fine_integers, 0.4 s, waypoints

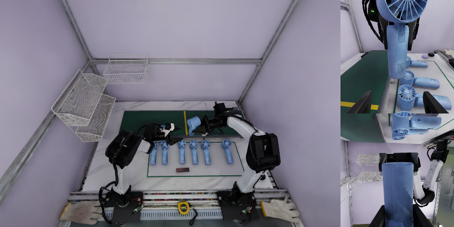R 326 -83 214, -8 96 -27, -99 -10 -4, 35. L 319 -6 162, 10 -99 0, -99 -10 -4, 64. Camera -118 64 894, 63 -1 -78, -1 -100 1
32577,-8305,21356,-15023,13173,10928,3469,31864,-615,16190,12633,-11908,13164,6355

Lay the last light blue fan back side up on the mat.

32570,-8300,21377,-15012,13168,10942,2118,32837,-5303,16772,12619,-11603,13251,6346
